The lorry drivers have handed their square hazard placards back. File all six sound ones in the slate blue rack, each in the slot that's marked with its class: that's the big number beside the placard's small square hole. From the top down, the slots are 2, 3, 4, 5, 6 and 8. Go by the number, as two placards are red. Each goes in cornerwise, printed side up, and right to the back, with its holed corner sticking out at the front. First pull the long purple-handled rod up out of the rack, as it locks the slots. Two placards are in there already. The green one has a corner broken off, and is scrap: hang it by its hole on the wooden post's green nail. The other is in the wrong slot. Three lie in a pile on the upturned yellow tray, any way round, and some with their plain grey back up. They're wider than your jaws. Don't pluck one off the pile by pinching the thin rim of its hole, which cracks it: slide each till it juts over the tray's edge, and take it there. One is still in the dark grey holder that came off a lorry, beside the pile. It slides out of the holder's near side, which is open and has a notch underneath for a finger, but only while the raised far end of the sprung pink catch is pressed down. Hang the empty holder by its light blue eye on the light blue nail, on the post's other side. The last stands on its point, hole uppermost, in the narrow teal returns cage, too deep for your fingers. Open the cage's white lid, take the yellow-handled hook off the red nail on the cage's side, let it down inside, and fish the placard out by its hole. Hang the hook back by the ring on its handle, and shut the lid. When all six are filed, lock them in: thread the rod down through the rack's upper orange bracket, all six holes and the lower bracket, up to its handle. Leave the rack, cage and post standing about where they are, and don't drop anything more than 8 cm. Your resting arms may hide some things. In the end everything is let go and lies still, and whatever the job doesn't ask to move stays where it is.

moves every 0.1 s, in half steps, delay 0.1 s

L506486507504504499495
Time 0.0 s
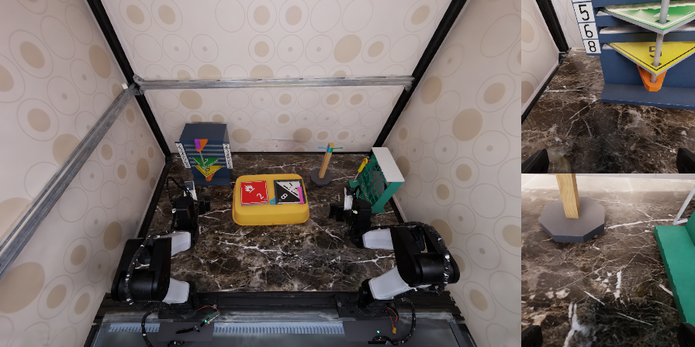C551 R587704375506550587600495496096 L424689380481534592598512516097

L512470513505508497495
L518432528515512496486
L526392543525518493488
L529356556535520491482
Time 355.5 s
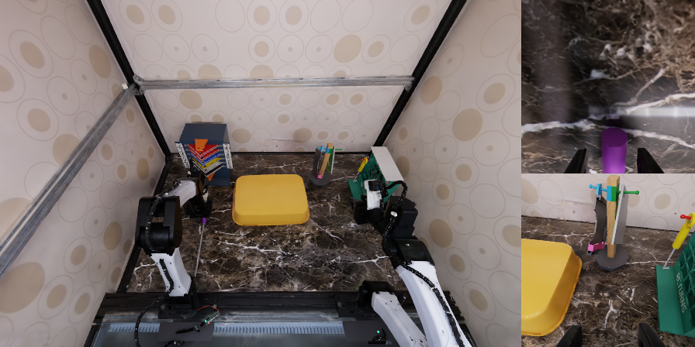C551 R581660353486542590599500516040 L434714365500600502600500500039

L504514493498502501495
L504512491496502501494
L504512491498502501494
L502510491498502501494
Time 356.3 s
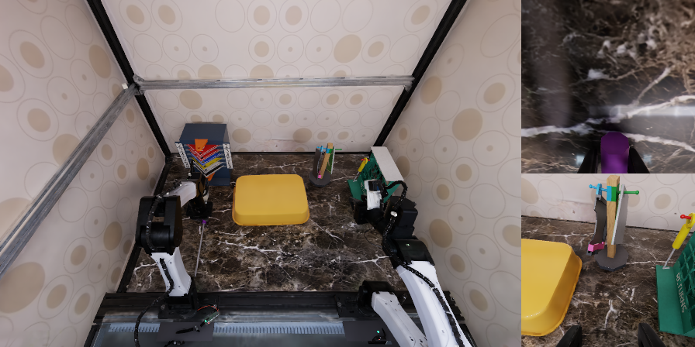C551 R581660353486542590599500516040 L434716364500600501600500500022

L500498500500500500494
L500498500500500500494
L500498500500500500494
L501498502500500500494
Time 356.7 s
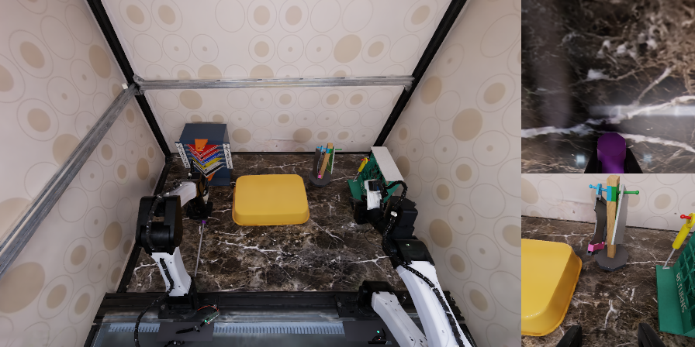C551 R581660353486542590599500516040 L434716364500600501600500500017

L501498502501500502495
L501498502501500502507
hold
hold
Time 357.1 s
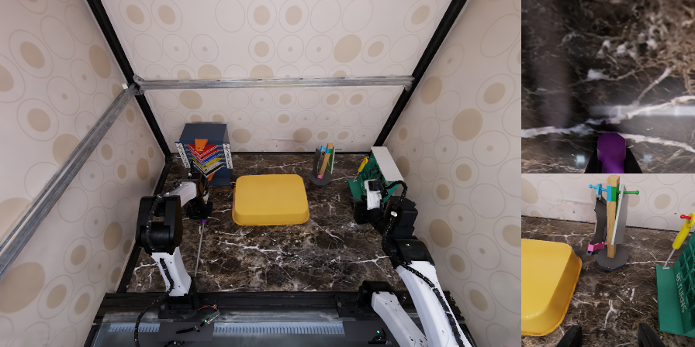C551 R581660353486542590599500516040 L434716364500600501600500500017

hold
hold
hold
hold
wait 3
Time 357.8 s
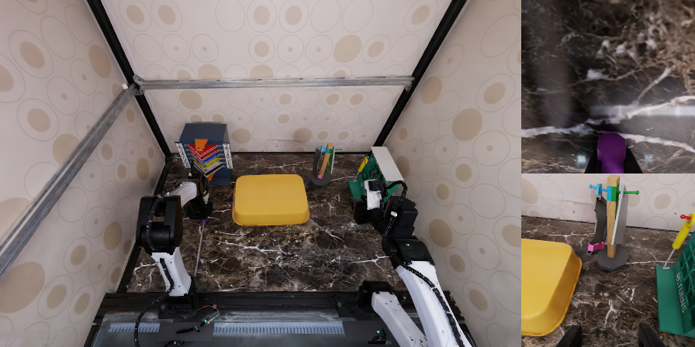C551 R581660353486542590599500516040 L434716364499600501600501499017

L499476496499500498500
L499452490496500499500
L497416497506500498500
L496386501514500498500
L491370504541500498500
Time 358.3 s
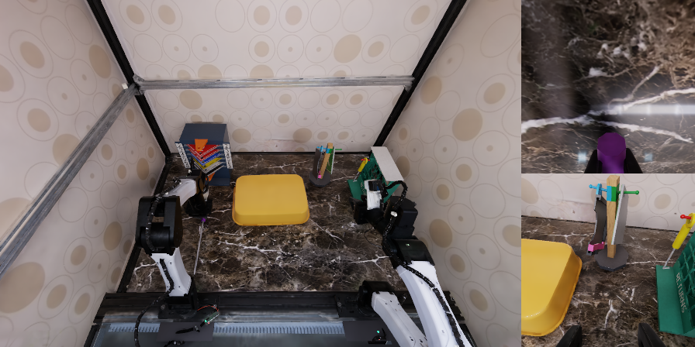C551 R581660353486542590599500516040 L434709365499600503600501499017

L486366508562502498500
L484372500572502498500
L482382501574502497500
L485382514569502496500
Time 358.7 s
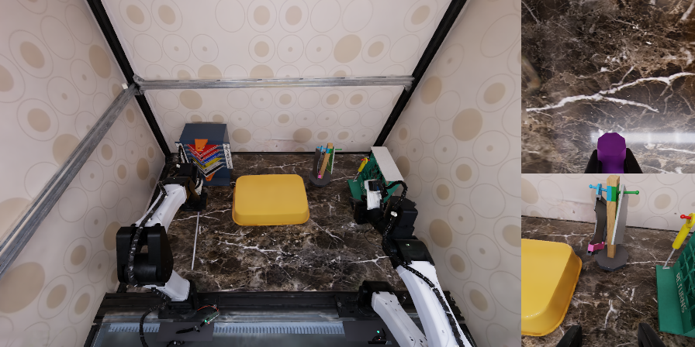C551 R581660353486542590599500516040 L433687364500594535600501499017

L492378525565502497500
L501368535559502497500
L506362538555502498500
L508348545553502498500
